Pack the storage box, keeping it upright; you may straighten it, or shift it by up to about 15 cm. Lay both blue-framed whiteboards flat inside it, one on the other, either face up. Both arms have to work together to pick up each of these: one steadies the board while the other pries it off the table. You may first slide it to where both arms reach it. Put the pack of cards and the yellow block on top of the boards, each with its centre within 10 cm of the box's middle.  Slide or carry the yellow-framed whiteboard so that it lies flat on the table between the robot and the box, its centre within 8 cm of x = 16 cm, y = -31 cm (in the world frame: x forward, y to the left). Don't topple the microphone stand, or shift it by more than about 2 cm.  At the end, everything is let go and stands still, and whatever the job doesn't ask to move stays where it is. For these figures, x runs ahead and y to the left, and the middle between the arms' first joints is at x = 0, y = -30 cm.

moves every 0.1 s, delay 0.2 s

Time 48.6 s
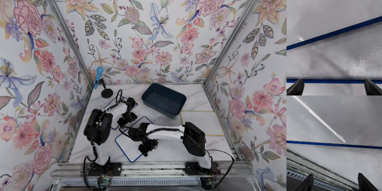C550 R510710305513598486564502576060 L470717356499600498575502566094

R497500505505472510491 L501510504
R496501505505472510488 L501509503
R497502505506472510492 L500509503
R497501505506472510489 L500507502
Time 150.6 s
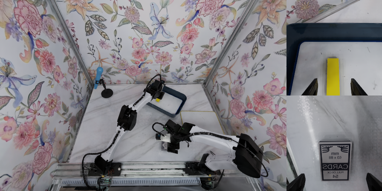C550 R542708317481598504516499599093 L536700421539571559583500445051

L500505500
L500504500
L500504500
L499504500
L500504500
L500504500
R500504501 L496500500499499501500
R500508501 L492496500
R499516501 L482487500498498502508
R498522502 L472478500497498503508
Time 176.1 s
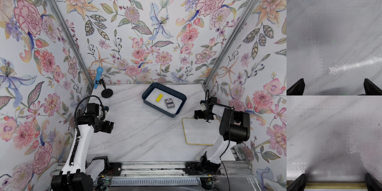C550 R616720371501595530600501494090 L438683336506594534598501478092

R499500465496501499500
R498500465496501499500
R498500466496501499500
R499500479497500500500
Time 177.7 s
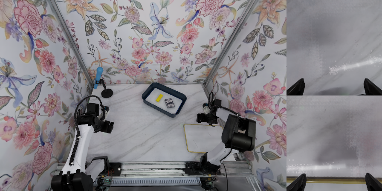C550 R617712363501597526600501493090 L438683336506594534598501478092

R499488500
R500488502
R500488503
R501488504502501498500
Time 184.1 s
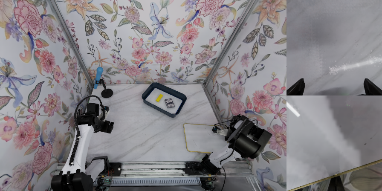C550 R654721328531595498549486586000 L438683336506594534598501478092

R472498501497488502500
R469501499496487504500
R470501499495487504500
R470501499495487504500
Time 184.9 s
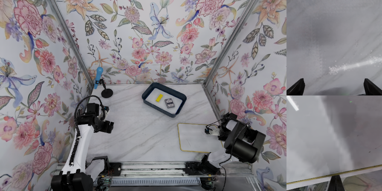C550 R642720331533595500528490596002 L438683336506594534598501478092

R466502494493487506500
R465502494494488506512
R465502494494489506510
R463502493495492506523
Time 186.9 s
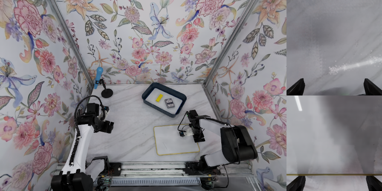C550 R595720336532595504491499600093 L438683336506594534598501478092

R450502502500503508500
R450502502500503508500
R450502502500502508500
R449501502500502508500
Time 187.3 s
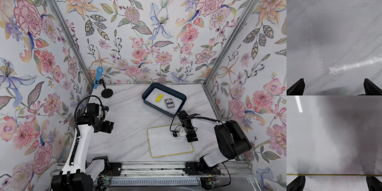C550 R582720337532595505486500599093 L438683336506594534598501478092

R450501501500502508500
R450502500500502508500
R451502499500502508500
R452502499500502508500
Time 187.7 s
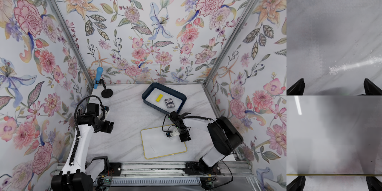C550 R570720338531595506482500598093 L438683336506594534598501478092

R452502498500503508500
R467502499500504508500
R481502501500504507500
R493502502500505507500
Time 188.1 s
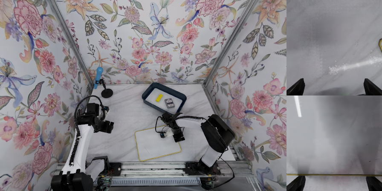C550 R561720338530595507479500598093 L438683336506594534598501478092

R497501502500504507500
R499499502500504507500
R502496502500503506500
R502488502501501504500
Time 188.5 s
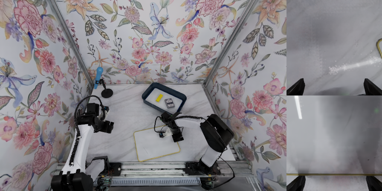C550 R561720338527596505482500598093 L438683336506594534598501478092

R503480501
R502469500
R502461499
R500467499
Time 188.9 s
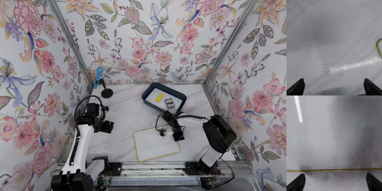C550 R562718338525597506483499599093 L438683336506594534598501478092

R501478498
R503488495
R502491496
R501491497
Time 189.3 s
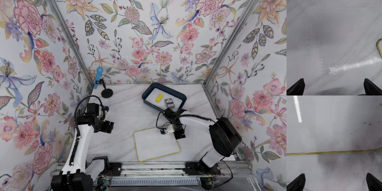C550 R562712339524597506483498598093 L438683336506594534598501478092

R500491498
R499492499
R498493501
R499496501
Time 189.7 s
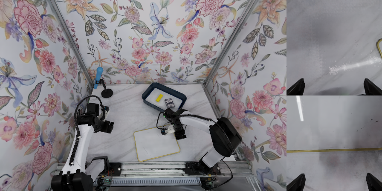C550 R563711338525597505483499599093 L438683336506594534598501478092

hold
hold
hold
hold
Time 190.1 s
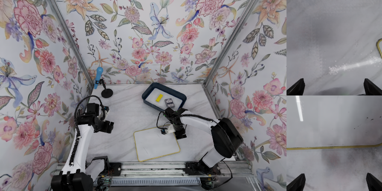C550 R563710338524597506483498598093 L438683336506594534598501478092

R500496501500502501500
R501492502501504501500
R503485504502508503500
R506480504503511504500
R510475504503517506500
R512473503503520507500
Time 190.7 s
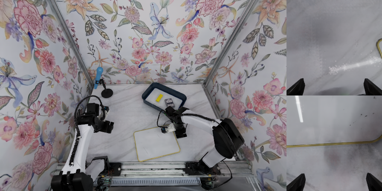C550 R564705340521597507489495599093 L438683336506594534598501478092

R514475501503523508500
R514478500503524508500
R515482499503525508500
R514483499504525509500
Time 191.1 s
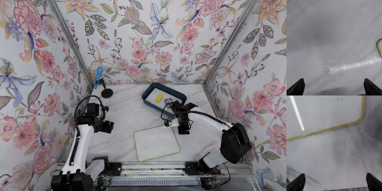C550 R569696342515599508511491599093 L438683336506594534598501478092

R513484500504525509500
R512484500505525509500
R512485501505525509500
R512486501505525510500
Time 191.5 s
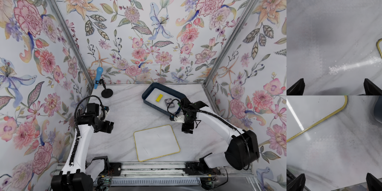C550 R575690342508599510535488593093 L438683336506594534598501478092

R512486501505526510500
R511487501505525511500
R510488501505525511500
R510488501506525511500
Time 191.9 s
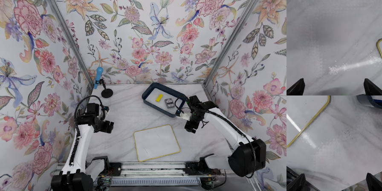C550 R580686341503599513555487582093 L438683336506594534598501478092

R510489500506525510500
R510491500506525511500
R511494499506525511500
R511497499505525511500
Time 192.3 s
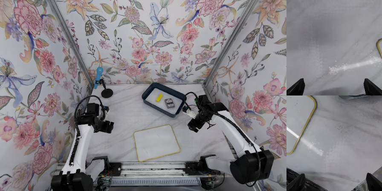C550 R584681340498598520574488566093 L438683336506594534598501478092

R510502498505524511500
R508505498504522510500
R505507501504518509500
R503507505504514507500
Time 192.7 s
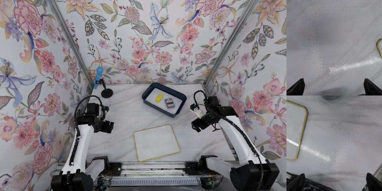C550 R590679337494596526589493544093 L438683336506594534598501478092

R502509507504512506500
R503511507504512506500
R503511507505512506500
R503509508505511505500
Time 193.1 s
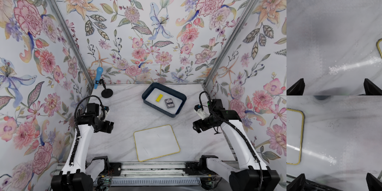C550 R591681336493596528594497534093 L438683336506594534598501478092

R501506509505508504500
R500504510504505503500
R499504510503503502500
R499504509503503502500
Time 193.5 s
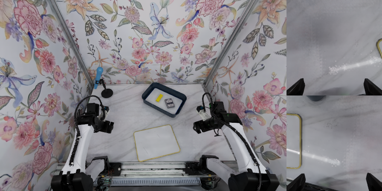C550 R592682336492595531596499528093 L438683336506594534598501478092

R499504508503503502500
R499504508502502502500
R500503507
R500501506
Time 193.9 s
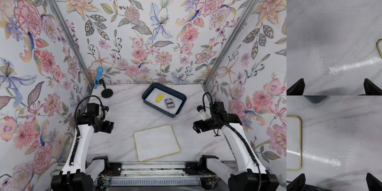C550 R592683336491594532596500527093 L438683336506594534598501478092

R500502504
R500502501
hold
hold
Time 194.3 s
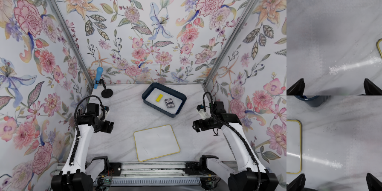C550 R592683338491594534597500526093 L438683336506594534598501478092

hold
hold
hold
hold
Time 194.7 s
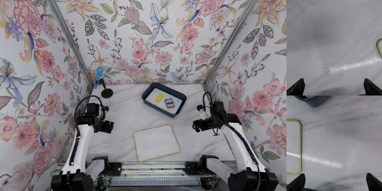C550 R592683338491594533597500526093 L438683336506594534598501478092

hold
hold
hold
hold
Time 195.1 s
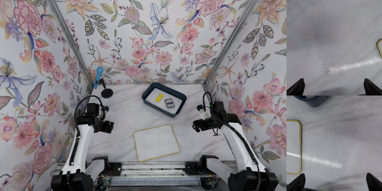C550 R592683338491594533597500526093 L438683336506594534598501478092

hold
hold
hold
hold
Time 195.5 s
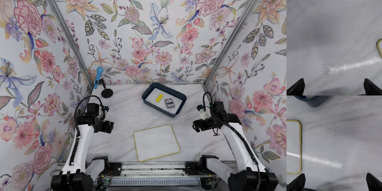C550 R592683338491594533597500526093 L438683336506594534598501478092

done
